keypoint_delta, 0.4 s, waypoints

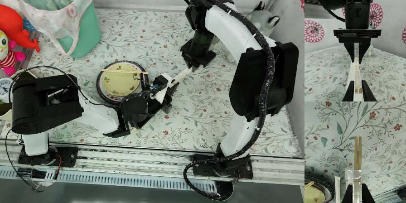R 143 588 413, -3 100 -3, 73 0 -68, 13. L 69 574 334, 69 1 72, 72 1 -69, 13. Camera 717, -1 90 43, 100 1 0

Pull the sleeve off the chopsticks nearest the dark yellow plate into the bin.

R476491474498498479479498497 L500501500492499508510499491
